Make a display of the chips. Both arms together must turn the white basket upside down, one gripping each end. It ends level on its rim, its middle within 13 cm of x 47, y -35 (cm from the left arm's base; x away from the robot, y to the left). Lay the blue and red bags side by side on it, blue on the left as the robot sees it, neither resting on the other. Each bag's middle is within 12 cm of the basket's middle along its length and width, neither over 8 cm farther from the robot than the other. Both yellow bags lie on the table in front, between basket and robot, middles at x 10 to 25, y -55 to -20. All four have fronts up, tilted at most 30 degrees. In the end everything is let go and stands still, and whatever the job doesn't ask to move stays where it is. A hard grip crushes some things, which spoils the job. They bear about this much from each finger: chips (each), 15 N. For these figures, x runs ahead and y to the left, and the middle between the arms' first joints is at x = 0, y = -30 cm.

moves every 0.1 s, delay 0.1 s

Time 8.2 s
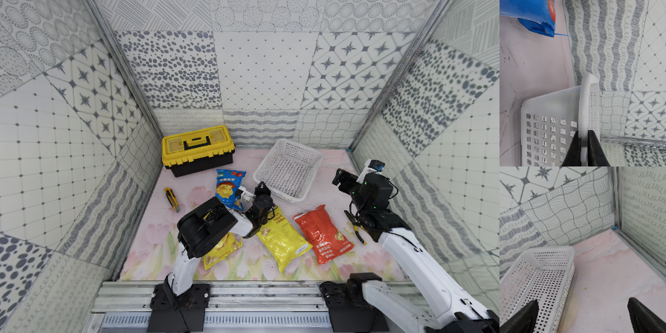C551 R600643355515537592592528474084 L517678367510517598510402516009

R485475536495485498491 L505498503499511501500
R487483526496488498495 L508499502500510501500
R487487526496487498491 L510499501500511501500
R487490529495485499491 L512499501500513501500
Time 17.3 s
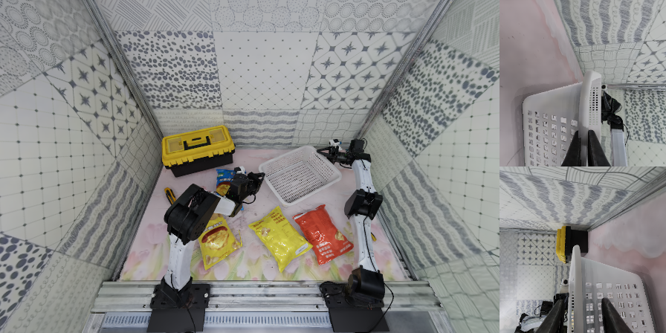C551 R593678414407510535514599507034 L521678379563520575519402510009

R497500504504502497491
R497500504503502498491
R497501503503502498491
R498500502502502499491
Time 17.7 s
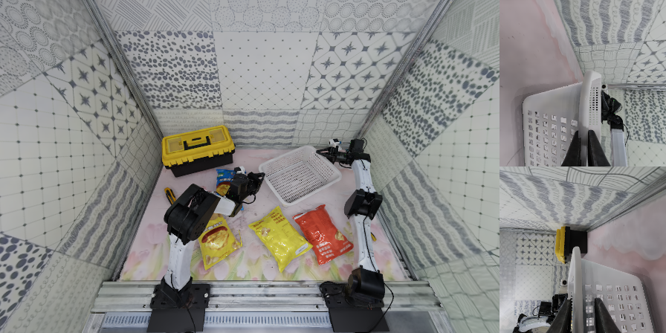C551 R592679414407511536515598509019 L521678379563520575519402510009

R499499501502502499492
R500500500500502500493
R499501500499502500494
R499502499499502501494
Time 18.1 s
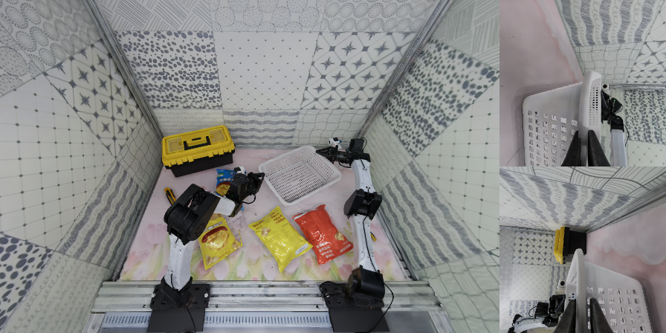C551 R592678415408511536517598512013 L521678379563520575519402510009

R499503499498502501495
R499503499498501501495
R499502499498501501506
R499502499
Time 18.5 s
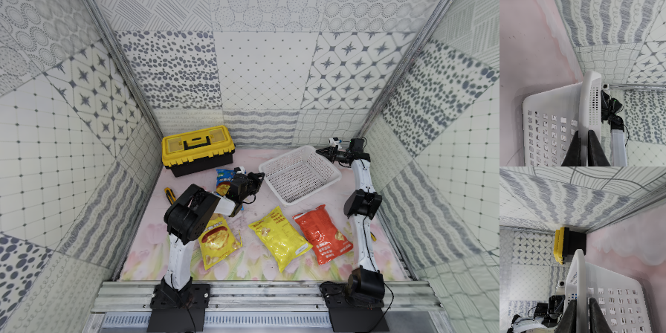C551 R592678415408512537517598512012 L521678379563520575519402510009

R499503499
R500503499
R499502499
R499503499
R499502499
R499502499
R499502499
R500502499
R500502499
R500502499
R500502499
R500502499
R500502499
R500502499
R499502499
R499502499
hold
R500502499
R495495494497500498500 L489493508500503501500
R491488488495501496500 L479486516500506501500
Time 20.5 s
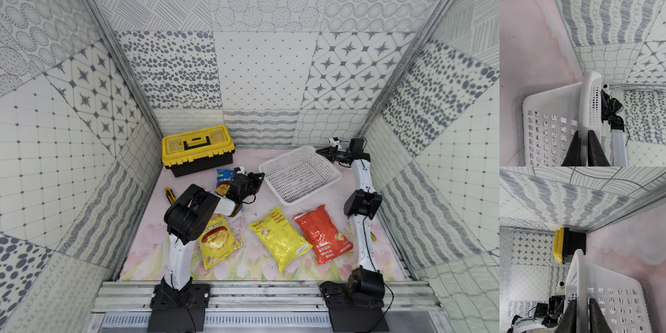C551 R592678415408512537517598512012 L521678379563520575519402510009

R490486487494501495500 L480483516500507501500
R485477477496499493500 L473474521503512502500
R482468468500497492506 L469466524506516503500
R481461462505492491500 L469457523511520504500
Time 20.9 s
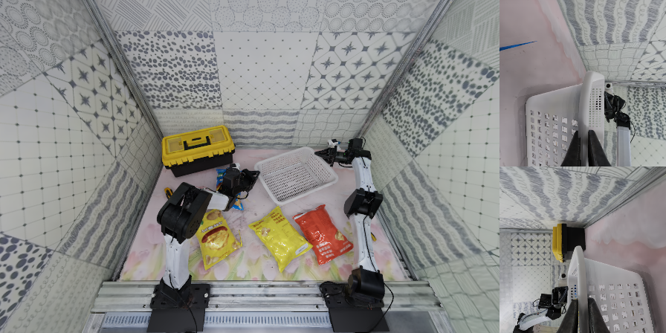C551 R588677409407518533519598500009 L513678383570526567523404513010

R485463472509493492500 L480458517513516502500
R493463483512495494500 L493459511515510501500
R500463494514498495500 L503459508517505500500
R503463499515499496500 L504458510517503499500
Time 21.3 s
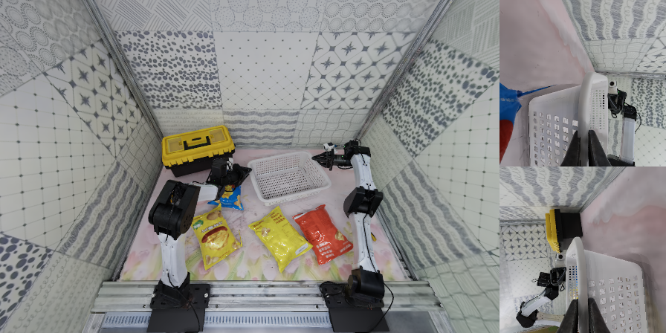C551 R584677402406522526522597496009 L506678385576530558527405514010

R502462501515499496500 L503458511517502498500
R503462502515499496500 L504458511517502498500
R502464502514500497500 L504459510516502498500
R501469503513500497500 L503463509514501498500
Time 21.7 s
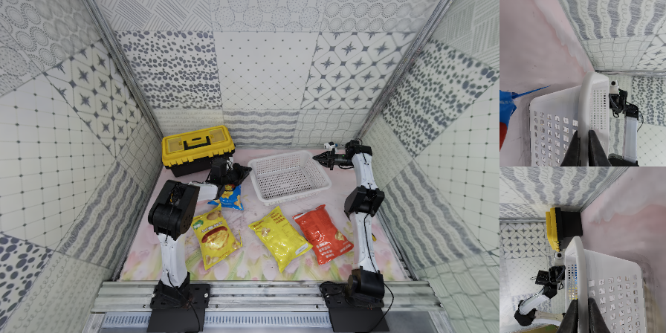C551 R585672401406523527524597501009 L507675386577527558528404509010

R499481503509500499500 L501472507511500498500
R499494502504499500500 L501483505507500498500
R498501501 L501489504505500498500
R498504501 L501491503504500498500
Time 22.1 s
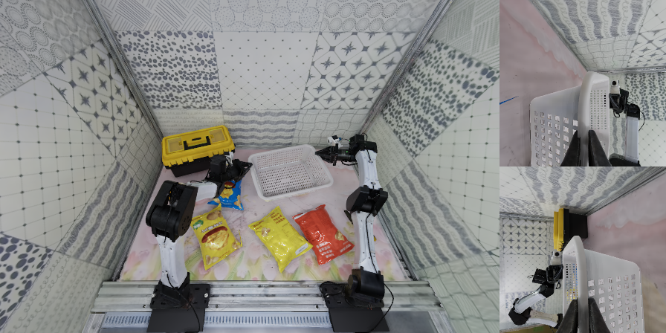C551 R585667402407522529526596509010 L507670387577523560528404502010

R499504501 L501492503503500498500
R499505500 L501493502502500498500
R499505500 L501494502
R499504499 L501494502
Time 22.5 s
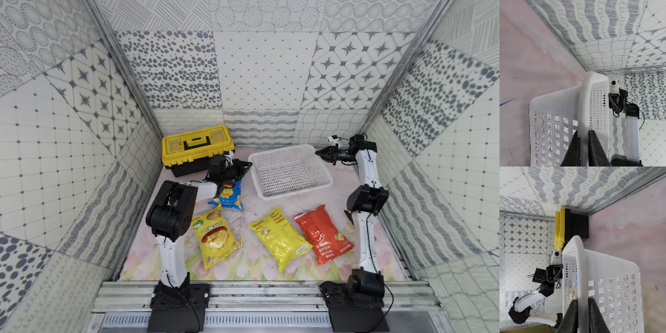C551 R585667402407521528525596510010 L507669387577523560528404500010

R499503499 L501494502
R499502499 L501495501
R499502499 L501496501
R499502500 L501497501
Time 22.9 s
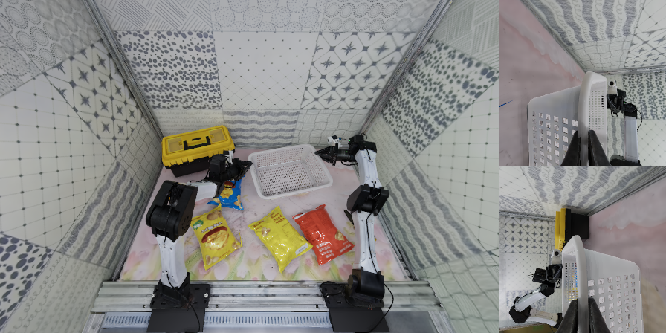C551 R585667402406521528524596510010 L507668388577521560527404500010

R500502500
R500502500
R499502500 L501501499
L501502498
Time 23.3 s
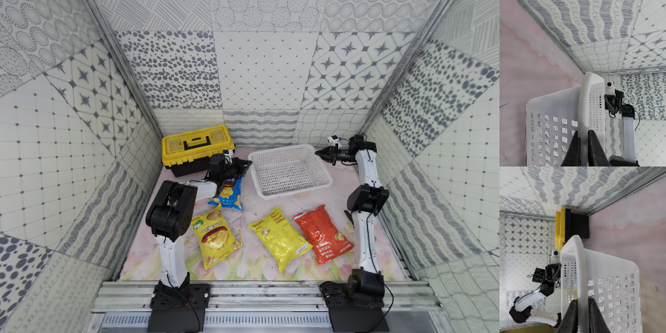C551 R585667402406521528524597510010 L506667388577520561526403499009

L501502498
L501502498
L501502498
L501502498
L501502498
R501501505 L503502504
R503501511 L504502510
R502504510 L504505509
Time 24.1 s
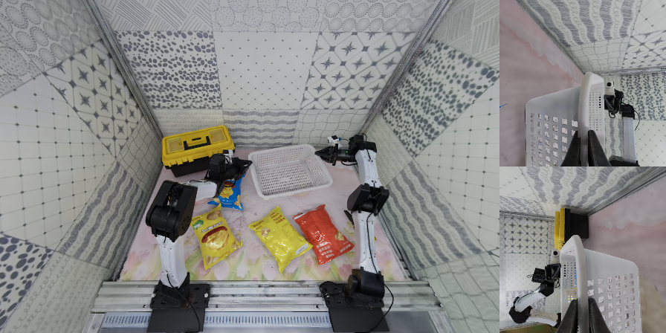C551 R585667402406521528525596510010 L507667389577520561526403499009

R502506507 L503511505
R497507493501500499500 L497515497500504502500
R495506488 L492514494502508503500
R493504482503500499500 L493512494503508503500
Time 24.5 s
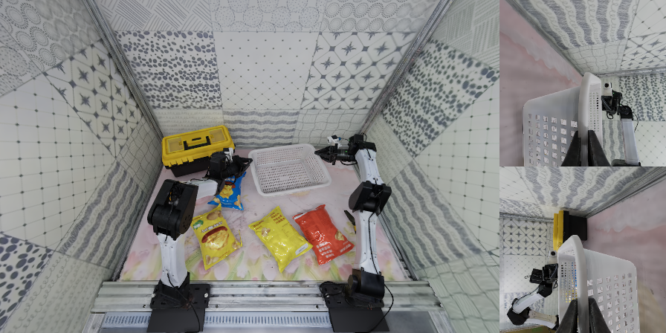C551 R585670402407522528525596508010 L506666391578519560525403498009

R489488476509498498500 L491501493508513505500
R487472477516495497500 L487492495513517507500
R485469476519493498500 L486485496518519508500
R484472472519491498500 L488483493520522509500
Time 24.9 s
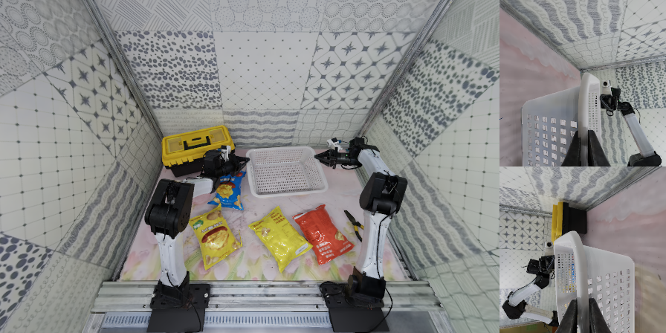C551 R582666395407524528529595515011 L503662391583515554525404487009

R487477469519491498500 L492490486519523509500
R491480471519491498500 L495493483519523509500
R494484470520492498500 L498499479518523509500
R495485471521493497500 L499501478519523509500
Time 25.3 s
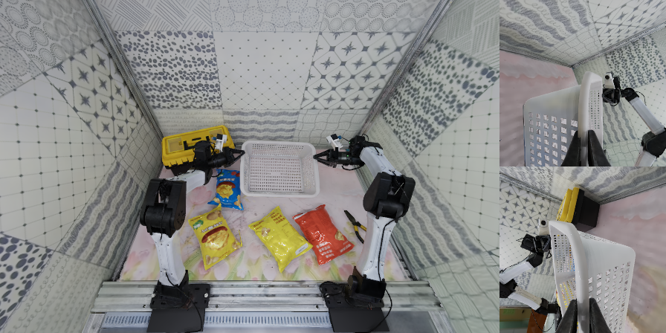C551 R577658387406524524531588536011 L498652392590509543527412461009

R496486472522493496500 L501504476519522508500
R498485476524493496500 L503507475520521508500
R501486479525493495500 L505508474521519507500
R503489479525494495500 L507507474521518507500
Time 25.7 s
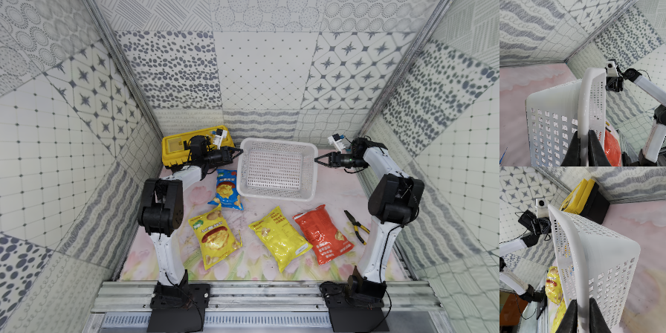C551 R575654379406525522533575557010 L497647388595506531526427437010

R505489481526494495500 L509507474521516507500
R506487482527495496500 L510505475522515507500
R508486486528495496500 L511505475523513507500
R510486487529496497500 L513503474523511507500
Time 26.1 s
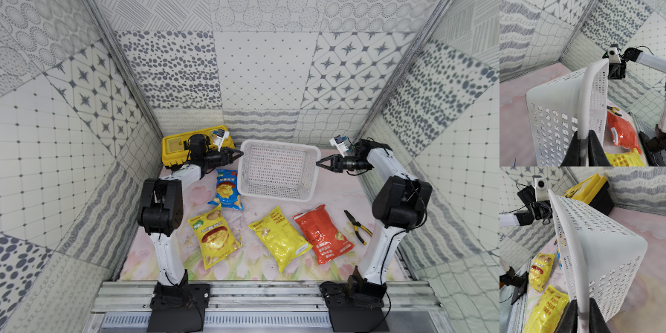C551 R575652373407530521535556575010 L498646384597506522522447418010

R511487491529496498500 L514502475524509507500
R511490492529496498500 L514504476524507508500
R510492495529496498500 L513510477523506508500
R510495496529496498500 L512517478522504509500
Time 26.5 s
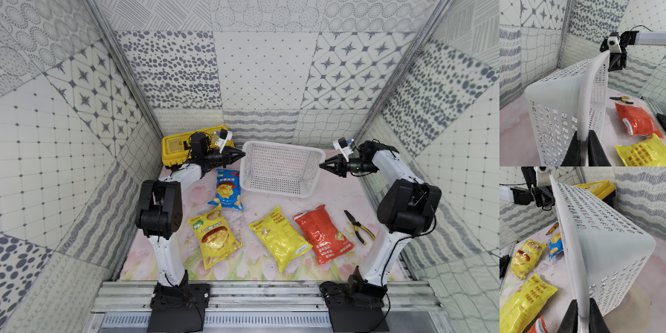C551 R578651369408532524533527591010 L501642380598506517518478404010

R511497499529496497500 L512523479522502510500
R511498500529496497500 L512525481522500511500
R510499501529496496500 L512526485522498512500
R510500502529496496500 L511526489523496513500
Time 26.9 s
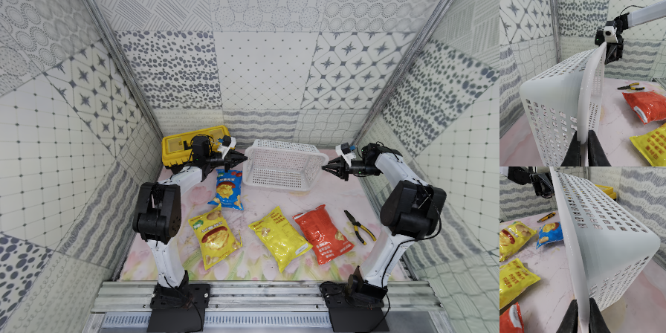C551 R581653369410533527530503595009 L503644375598508516516501401009

R510501503529496495500 L511529491523494514500
R510502505529496494500 L511532493522492515500
R510504506529496494500 L512534496522490516500
R510505508529496493500 L512534499522489517500
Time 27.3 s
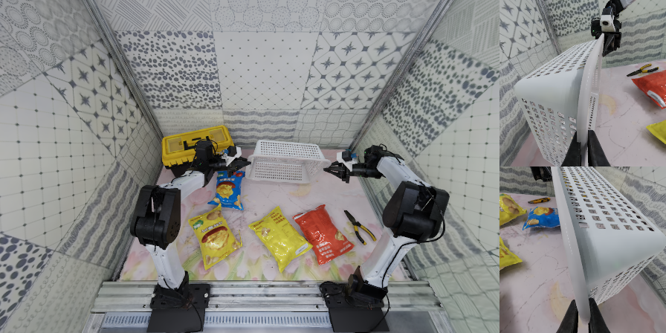C551 R584657370412535532525477594009 L506647371597511520516527405009

R510506509529496493500 L512534501522487518500
R509506510528496493500 L511533502522486518500
R509507511528496494500 L511534503521484519500
R509508511528496494500 L510534504521483519500
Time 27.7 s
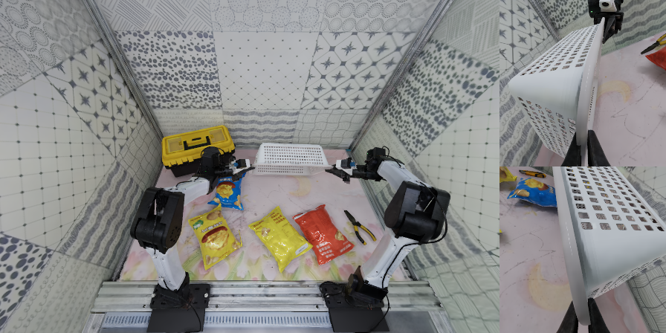C551 R589662373416538539518452586009 L511654370594518530517551416009

R509511511527496496500 L510535504520481520500
R509513512526496497500 L509536504519480520500
R507517512526495498506 L507544505517478521500
R504522511524494500500 L504554505514477523500
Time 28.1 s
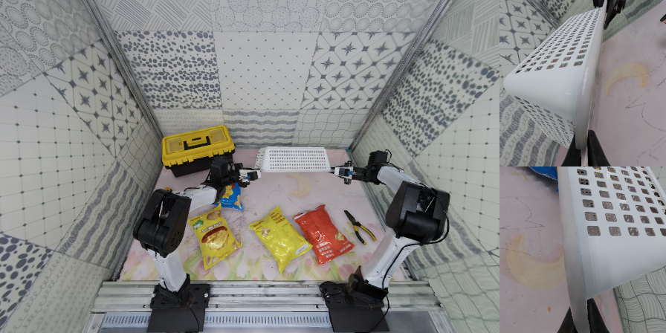C551 R595669377422540549510432572008 L517660370587520545518572433009

R502533508522493501500 L502563503511476524500
R501540506521493502500 L501571503509475526500
R498542502520492502506 L497579500506475526500
R495540498520492503500 L494581497503476526500
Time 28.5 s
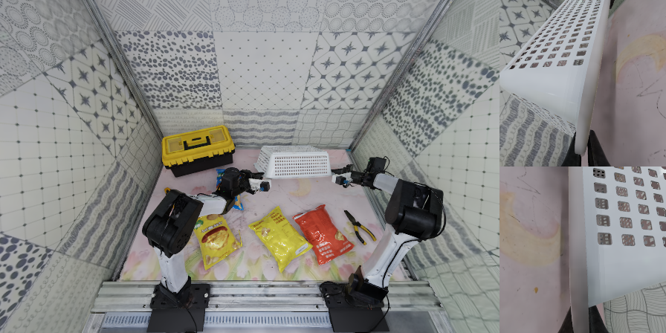C551 R600679382427538557501417556007 L522668370574522564517585451009

R491531494516492504500 L484572494497479522521
R489524490513492504500 L478559492493484517521
R488518489508493504500 L471537492492487511514
R491517490505495504500 L464525496492488508500
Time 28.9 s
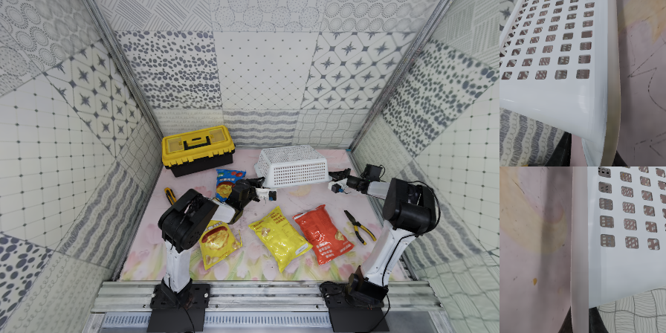C551 R599685384428531562493408538007 L522680370559527576511591460029

R494527492502500501500 L458515495492488506500
R497537494499504497500 L454503495493488504500
R501541497493509493520 L453499498494488503500
R505544500486513490520 L456503500494488503500
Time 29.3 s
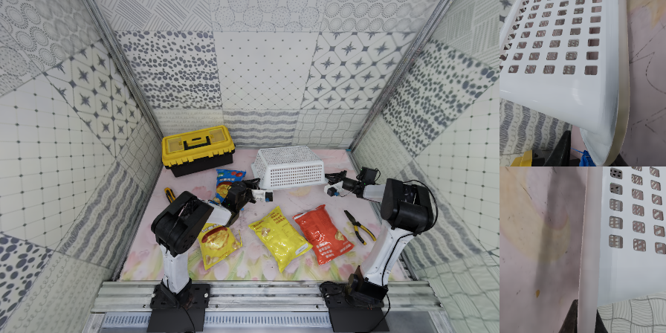C551 R596688383429532563490407535010 L516677369555527579512591461030

R509538500483514490517 L462510500493489503500
R511531499483514491505 L465514498492491503500
R517520498486512494500 L468510497493491503500
R521510500491510496500 L470506496494492502500
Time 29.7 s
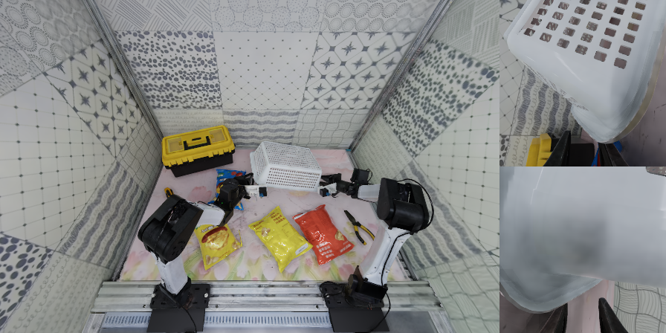C551 R596699384442549565484415550030 L508670371551522583516592465030

R521502501494508499500 L475508495494493502500
R522502501496507501500 L477517494492493503500
R521502500497506502500 L478525494490494504500
R520502500498505503500 L479527494489494504500
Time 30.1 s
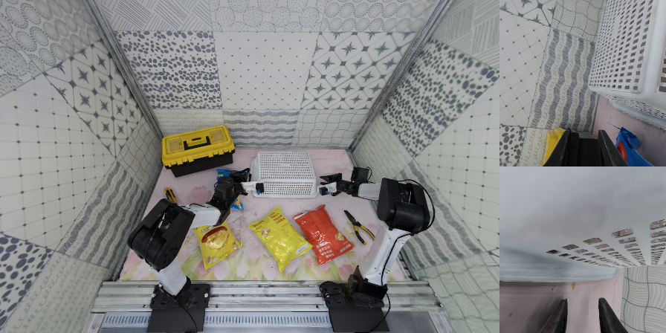C551 R598700384448556565482419556030 L505662371549516586520594471030

R521501500498506503500 L479526495490494504500
R522501499498505503500 L480526495490494504500
R520501499499505503500 L480528494489494504500
R520501499499505504500 L480528494489494504500
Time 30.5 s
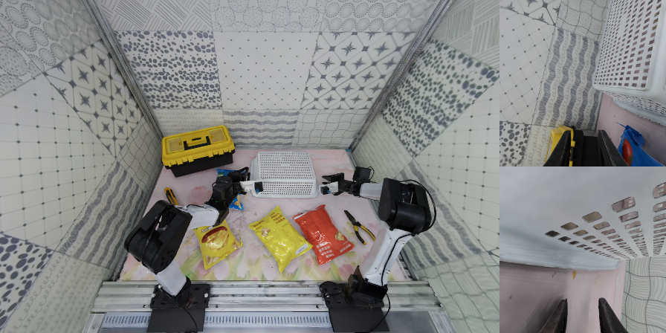C551 R602700385451557566483420557030 L503660371549514586521594473030

R516501499499504504500 L481529495489494504500
R513501499499503504500 L483532495488495504500
R511501499499503504500 L484534495488495505500
R511501499499502504500 L484535495488495505500
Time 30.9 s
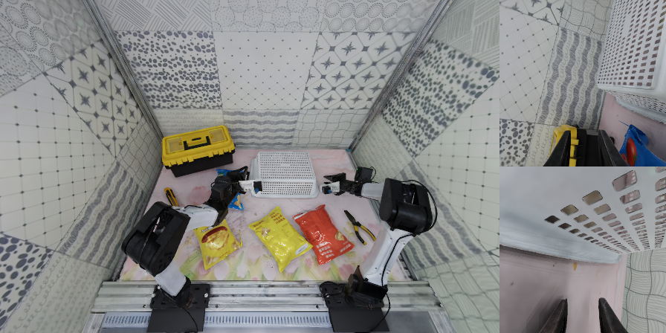C551 R603700385452558567484420558030 L503658371548513587522594474030

R510501499500502504500 L484535495488495505500
R510501499500502504500 L484535495488495505500
R508501499500502504500 L486532496489495504500
R502501500500500504500 L491524497491497503500
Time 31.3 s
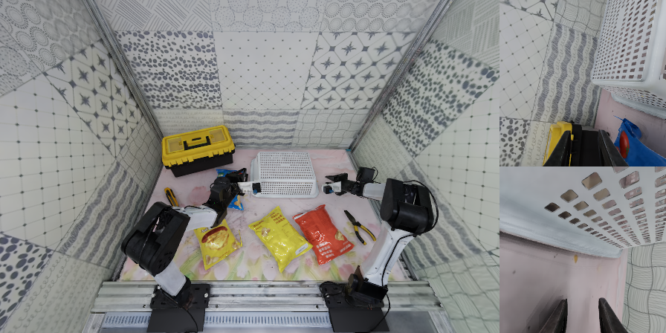C551 R607700384454558568487420559030 L500663370546518587520593470030

R498501500501499503500 L495515498493498502500
R496501500501498502500 L498509499495499501500
R497502500 L499505499
R498503500
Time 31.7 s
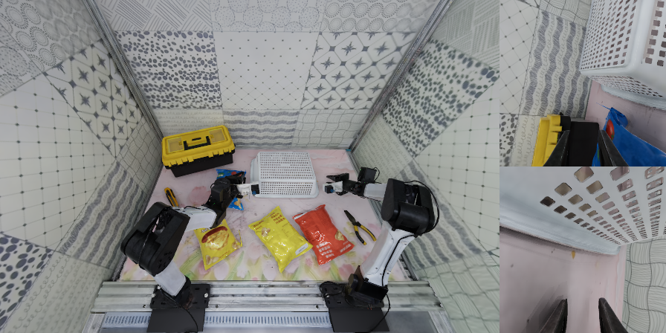C551 R607699384453556568488420558030 L498667370543524587519592465030

R499504500 L501498500
R499504500 L501497500
L501497500
L501497501
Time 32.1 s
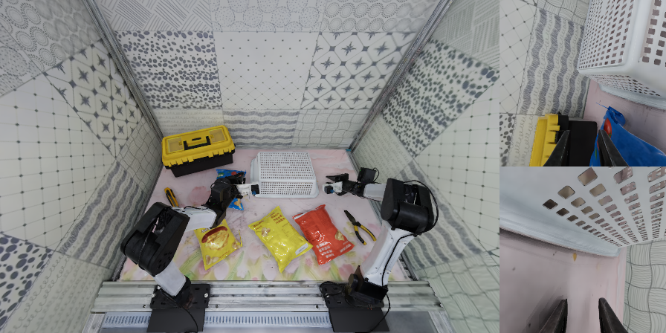C551 R606700384452556568488419558030 L498668369543525587519591464030

L501498500
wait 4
R499499494495502504500 L486498503498499496500
R498497490491504508500 L471497505496498492500
R497495487489505510500 L466497505494498490500
R495494483487505512500 L465502500492498489500
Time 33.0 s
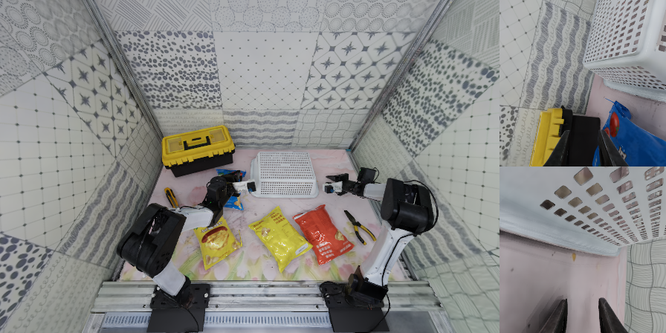C551 R606700384451556567491420560030 L492665372541523588524590465030

R494492481486506513500 L468506496489500487500
R494490479485506514500 L465510494487500486500
R494490482488505511500 L476509494490501489500
R494488482488505512500 L478511491489502489500
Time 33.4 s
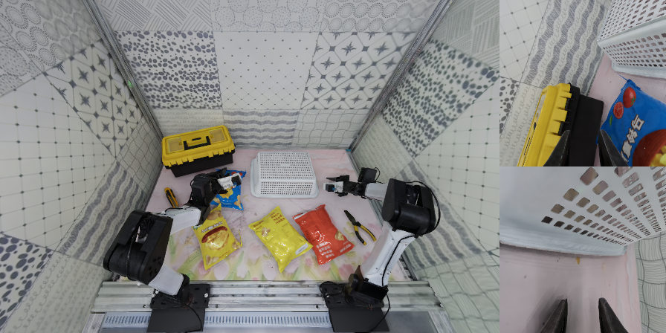C551 R605700381449558563502427569030 L477663373538524589537585462030

R493486481488505513500 L477513488488502487500
R493484480488505513500 L472514487487501486500
R492481479487506514500 L465513486487499484507
R491480478486507515500 L468514483486500483507
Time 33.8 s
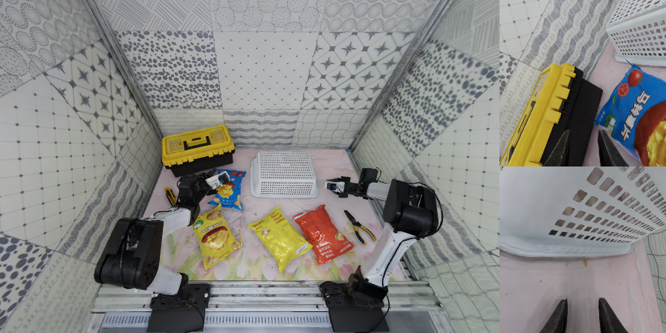C551 R604699377446560559512436576030 L466664372537526589548576457031

R491482478487506514500 L475514482487501484500
R490483477486507515508 L476514479487501482507
R490484475485507516508 L476515477486500481507
R491484478487506514500 L480514479487500483500
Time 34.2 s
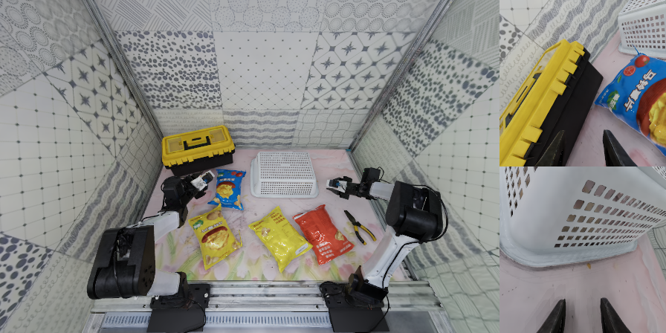C551 R603696373443561555524448582036 L454665368537529589562564454041

R490482477486507515506 L480514477487500481506
R489481475484508516506 L481514473487500479506
R490483478487506514500 L486515476488501482500
R490482476486507515506 L487514474488500481500
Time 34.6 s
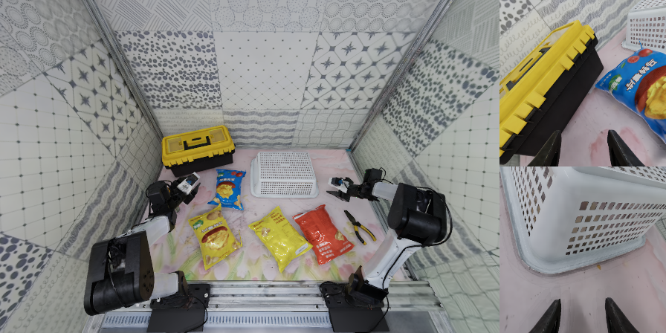C551 R601694369440561551535463586043 L443666362536531588574548453048

R489483474484508516506 L486513472488500478500
R488481471481509518500 L481515466487497475500
R488479471480510518500 L482515464487497473500
R488480470479510519500 L489515463488498472500
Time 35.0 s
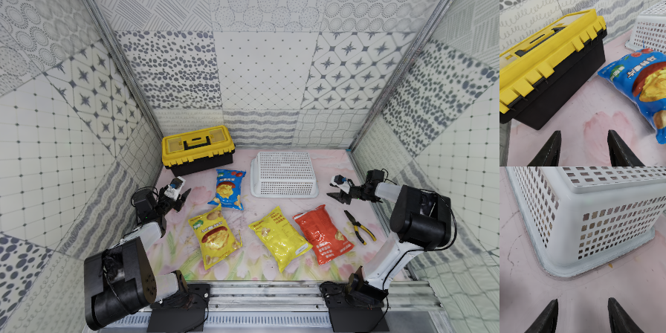C551 R600691363436561547546481587049 L433668355535531588585529456048

R488481469479510519500 L492514463488498471500
R487483468478511519500 L496515463489498471500
R487485468478511518500 L499514463490499470500
R488486469477511518500 L503516464490499470500
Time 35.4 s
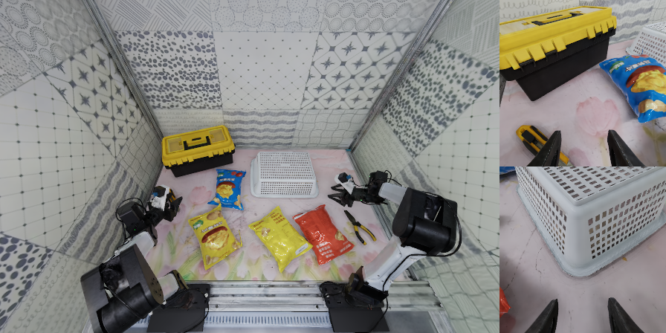C551 R598688357432560543556504583049 L426671345534530589593504463048

R489487470477511518500 L505516465490498469500
R491490469477512517500 L510516466491498469500
R492491469477512516500 L512516466492498469500
R493493469477512516500 L515517468492498469500
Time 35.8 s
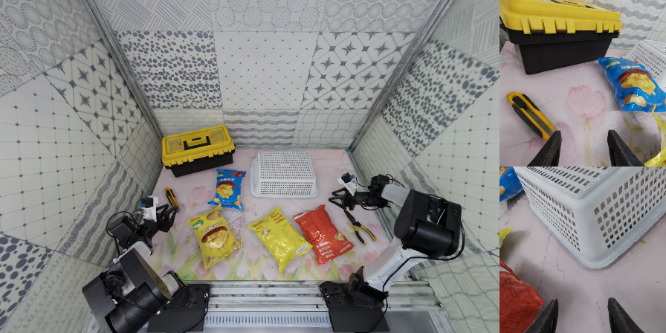C551 R597688350429559537563532571049 L423676333534528590593474473048

R495494471477512515500 L517517469493498469500
R495496473478511514500 L520516472494498470500
R495497475480510513500 L521514475495499473500
R494498477482509511500 L520511480496500477500
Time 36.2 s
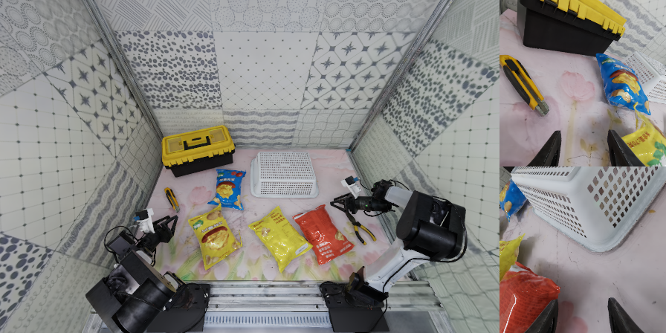C551 R598688345427559534566549557049 L424681326534526590586452482048

R494498481487506509500 L516505487498501483500
R494499483488505508500 L516505489499501485500
R495499485490504507500 L516505489499501486500
R495501485489504507500 L514505489499501486500
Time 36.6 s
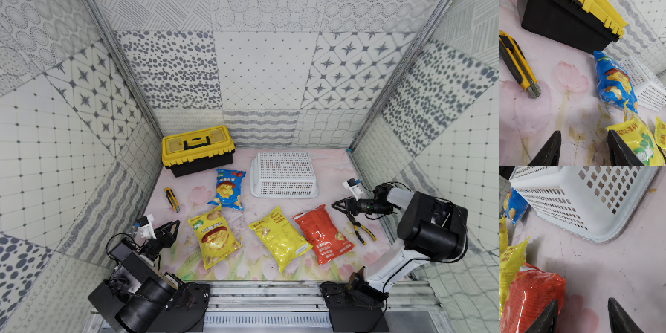C551 R598688342426558533566559547049 L427684322535525590578438486048

R495502485489504507500 L513503491499501488500
R495503484489504507500 L514503491499501488500
R495503484489504506500 L516505490499501487500
R495503485490504506500 L514504490499501487500
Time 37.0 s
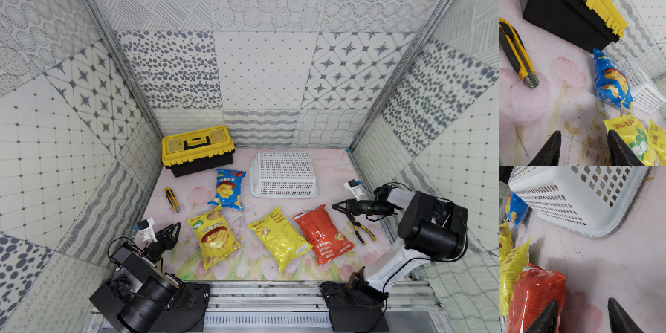C551 R598689341425558532566563542049 L428685320535524591575434489048

R494502486491503505500 L512503493500502489500
R494502488493502504500 L511501495501503491500
R494501488494501504500 L511501496501503493500
R494501489495501504500 L510500496501503494500
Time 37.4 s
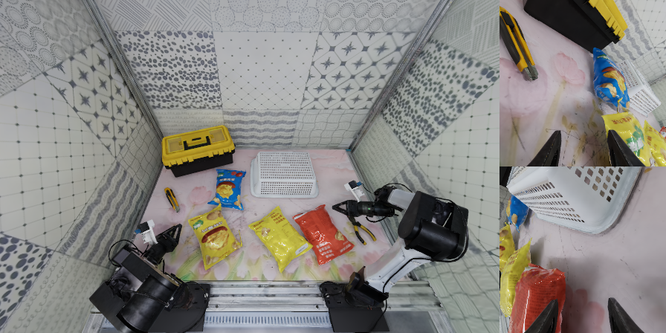C551 R599689340425558532566565538049 L429685319535523591571430490048

R495500489495501503500 L509500496501503494500
R495500491496501503500 L508500497501502495500
R497498495497500502500 L506500498501501497500
R499497498 L503499499
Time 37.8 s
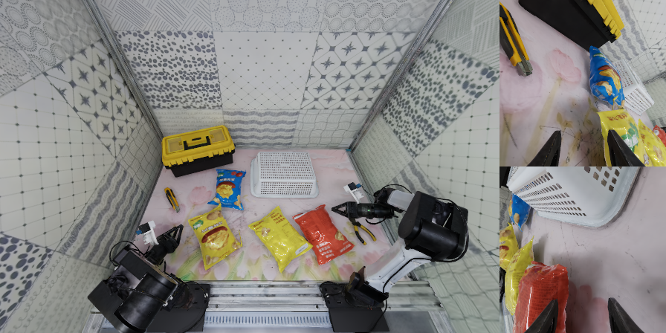C551 R597690337423557529564569534049 L431686318538521590567427489048

R500497500
R501498501 L498498501
R501498502 L498498501
R501498503 L498499501
